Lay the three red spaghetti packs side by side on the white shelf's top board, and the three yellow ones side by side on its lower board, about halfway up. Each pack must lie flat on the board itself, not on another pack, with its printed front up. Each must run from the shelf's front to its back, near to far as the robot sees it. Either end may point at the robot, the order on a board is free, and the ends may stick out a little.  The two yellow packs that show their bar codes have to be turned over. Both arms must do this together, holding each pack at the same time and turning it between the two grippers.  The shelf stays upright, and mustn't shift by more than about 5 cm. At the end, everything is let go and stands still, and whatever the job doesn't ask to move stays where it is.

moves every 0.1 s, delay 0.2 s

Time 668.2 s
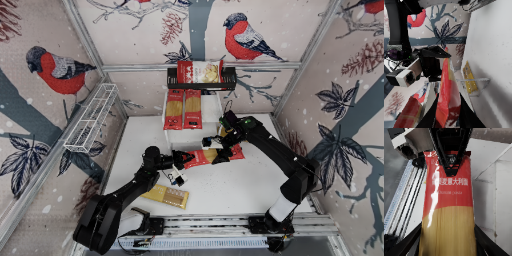C550 R522669347442580484480505598076 L506670345597505523494600503026

hold
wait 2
R500499500500500501519
R500499500500500501519
R500499499500500501517
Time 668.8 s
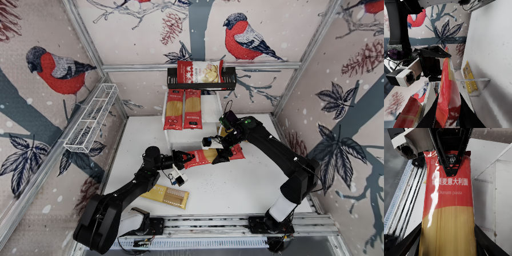C550 R522668347441579484479504598085 L506671345597506524493600501025

R502504500 L500491499504501498490
R504509500499501496500 L501476499510502496490
R504510500499501495500 L501473499512502495490
R505510500499501495500 L501473499512502495490
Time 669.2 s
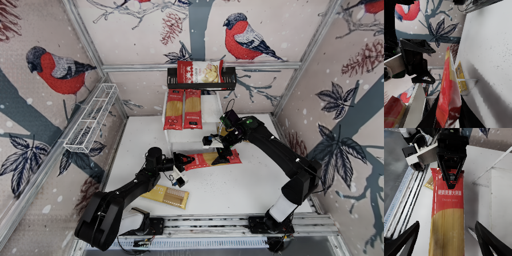C550 R521666346438577484478502598094 L505678345596512524489599492025

R505510501499501495500 L501474499511502495490
R509504502499502496500 L501479499509502496490
R513498502499501496500 L501485500506502497490
R517489502499501497500 L501491500503501499490
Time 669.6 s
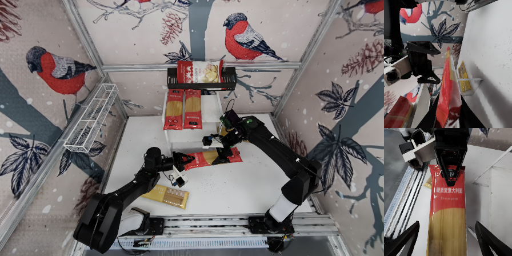C550 R522666346439578485479503598094 L506672345597507524493600501025

R521480505 L500497501
R512484489500501498500 L492505507504502500490
R503493471500502497500 L485512514508505501490
R498501465499502497500 L483514515509506501490
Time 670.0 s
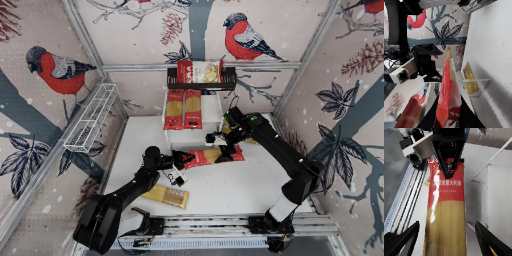C550 R526661348439578487482502598094 L506669345597505522494600505025

R494502461501503498500 L485515515509505502490
R492503466502506500500 L488512510509506501490
R490509465502508499500 L489512509508507501490
R490506478502507500500 L491513507504505501490
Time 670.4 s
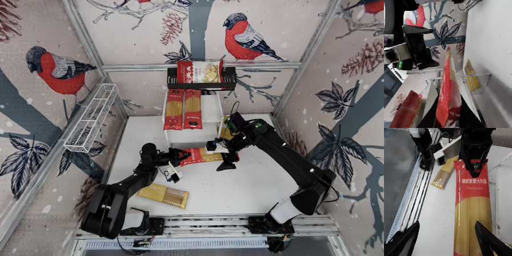C550 R525662334441580486481504598094 L501671350598503518495599515025

R489509483503508500500 L493513507502503501490
R487515483503509501500 L495511506502503501490
R487522476502509500500 L495511509501502501490
R488513483503507501500 L496512509
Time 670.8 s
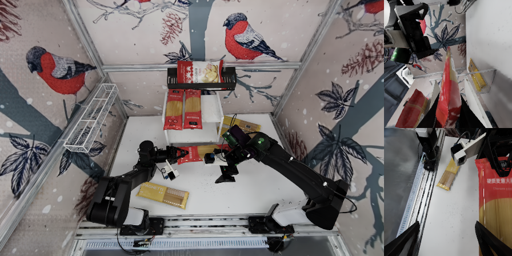C550 R523666323443581488485504599094 L498671352599500512497597525025

R486511488504509503500 L500510508498498502490
R484516487504509503500 L504507508498498501490
R484524480503509502500 L507504509498497501490
R486515487503508503500 L506507508495496501490
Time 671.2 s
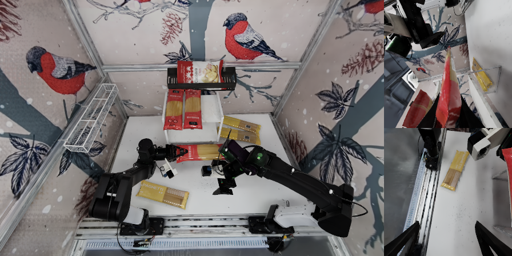C550 R521675312444582490488504599094 L498668354600499509498594534025

R483514492503510505500 L516502507495494501490
R481516491504510506500 L524495507496491501490
R480522485503510505500 L530488508498489500490
R479519486503509505500 L533485511498486500490
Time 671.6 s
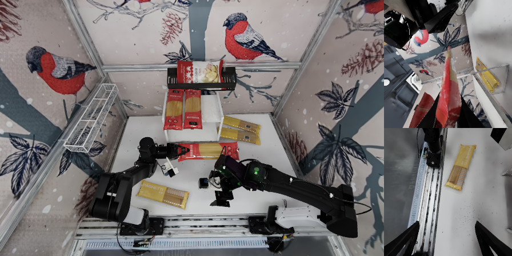C550 R519681306445583493493504600094 L503665353600498507499593538025

R478513494503510506500 L533488515496483500490
R478510498503510507500 L534491518494481500490
R481506501503508507500 L523499520493482501490
R481507502502507506500 L522495521494481501490
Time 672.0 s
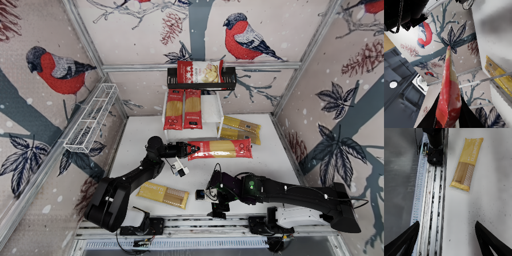C550 R515689299444583496497503600094 L515655350599494509502590543025

R480508502502507505500 L524489521495480500490
R479511500502506505500 L529481519496479499490
R483509500502505504500 L522483516498482499490
R482507503502505504500 L518479517498482499490
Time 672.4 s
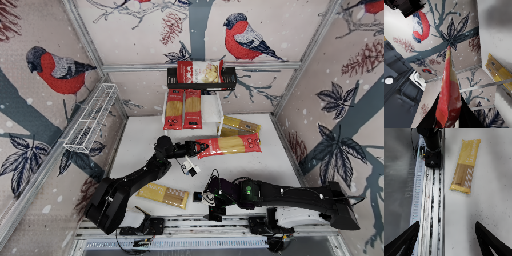C550 R512692297443582498501503600094 L525652352598494518499592540025

R479505505502506505500 L516475518498480499490
R476507505502506505500 L519467519498478498490
R480505504502505505500 L514471515500482497490
R478504506502505505500 L511467515500480496490
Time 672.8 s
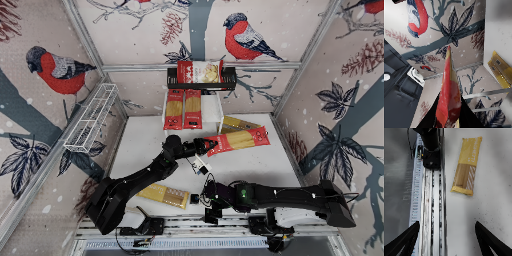C550 R509696297443582500504503600094 L533645353596494528495593537025

R476504508502505505500 L509465516498478495490
R472506510502505505500 L511458517497476494490
R475501508502504505500 L505463516499480494490
R469496512503505507500 L501460518498477492490
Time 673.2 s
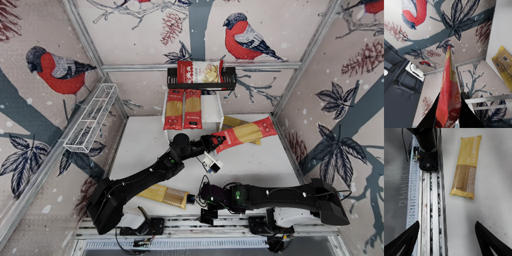C550 R505700298444583502507503600094 L539637353592492539493593535025

R462493515503506509500 L499460520497474491490
R465492514503505509500 L498470519496476492490
R465495517502506508500 L494468520496475490490
R463495520502506508500 L489468522496473490490
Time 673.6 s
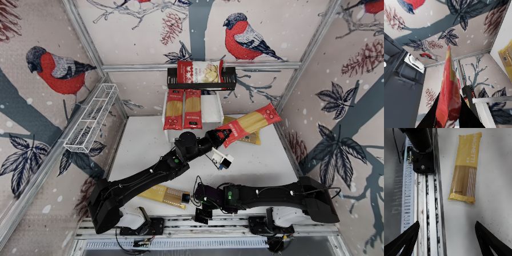C550 R499703300443582503510503599094 L542625354584488554493594532025

R458495523502506508500 L486468525495470489490
R457496526503507508500 L481467526495469488490
R460497527503507508500 L476471527496468487490
R460497527503506509500 L473476527496468488490
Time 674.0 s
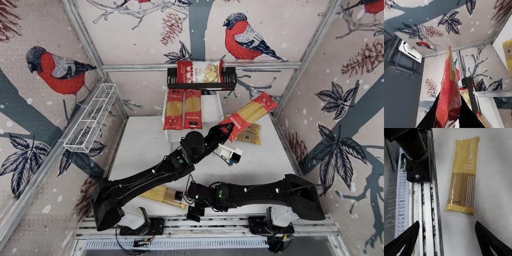C550 R490705304442581505514503599094 L540619358569487571492596526025

R462497527502506508500 L472483528495469489490
R462497527502506508500 L471487527495470489490
R462498525502506508500 L471492526495470489490
R463499524502505508500 L471496525495471490490
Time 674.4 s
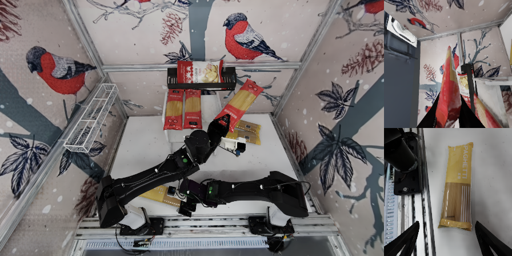C550 R483707309441580508517504598094 L535616364551486585492597521025

R466501524502505507500 L472500524495471490490
R467501524502505507500 L473503523495472490490
R474498519502504507500 L478500516496479491490
R477498516502504507500 L480502513497481492490
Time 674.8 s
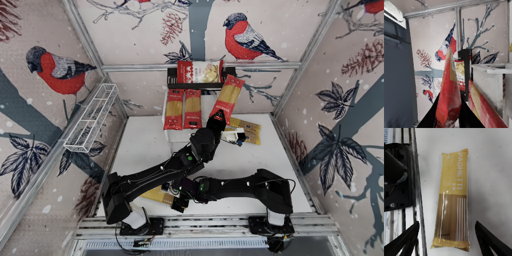C550 R474710315439579510521504598094 L528618372525490596492599513025

R479497514502503507500 L482502511498483493490
R478498515502503507500 L483504512498484493490
R479498515502503506500 L486506511498485494490
R482498514502503506500 L488506509498487495490
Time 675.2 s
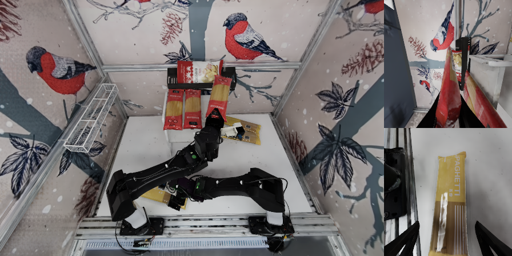C550 R472711316439578510522504598094 L524620374513492599493599509025

R483497512502503506500 L489504508499489495490
R484496512502503506500 L489503507499490495490
R483497512502503505500 L490503507499490495490
R483497512502503505500 L490504508499490495490
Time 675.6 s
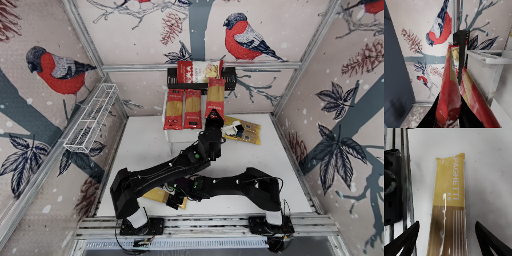C550 R470713317438578511522504597094 L523623376505494600494600506025

R485496511502502505500 L491503507499491496490
R488496510502502505500 L492503505500493497490
R489495510502502505500 L493501504500494498490
R489495510502502505500 L494500504500495498490
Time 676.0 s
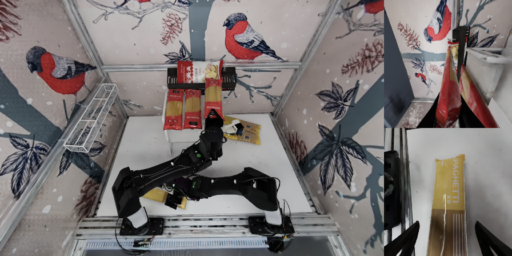C550 R468713318438578511523504597094 L522624377501495600496600506025

R489495509502502505500 L494500504500495498490
R491495508502502504500 L495501504500495498490
R493496505502502503500 L495501503500496499490
R496497503 L497501502
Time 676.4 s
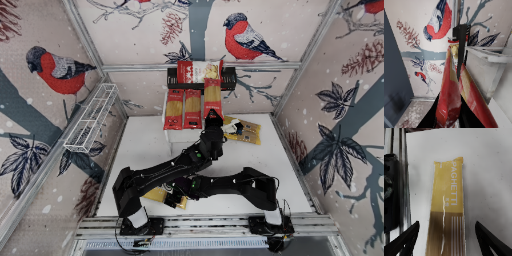C550 R467713319436576512523504597094 L521623377499494600497600506025

R499499502 L498500501
hold
hold
R501502499
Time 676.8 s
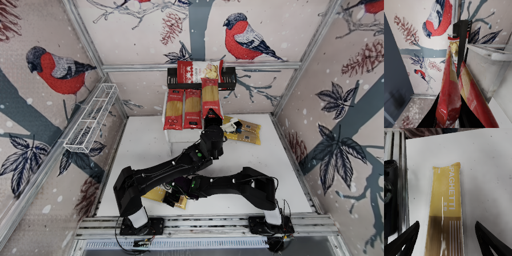C550 R465712320435574514525503597094 L520624378496494600498600506025

R501502499
R501501499
R501501499
R501501499
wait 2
R495509497 L503501501500498500490
R489516496499499500500 L504501503500495500490
R486523498 L505506504500495500490
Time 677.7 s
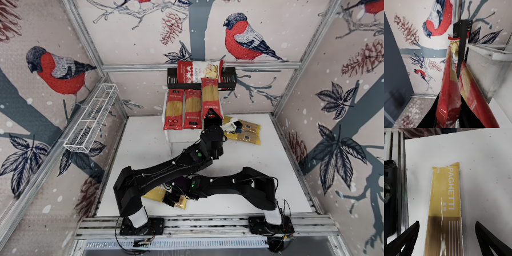C550 R465712321435575514525503597094 L520623378496494600498600506025

R485524499 L504512504500496501490
R485519499 L501518502499498502490
R483513500500499504500 L500522500
R484509500501499504500 L499529498497499503490
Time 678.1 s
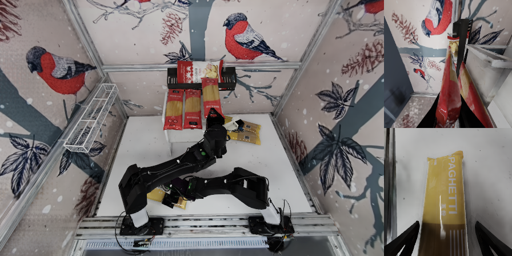C550 R463723321438577513525504597094 L522625380493494600499600506025

R486509500501499503500 L499537498496499504490
R489510500 L499538499495499504490
R491512499 L499536498495499503490
R496512498 L498531498496499503490
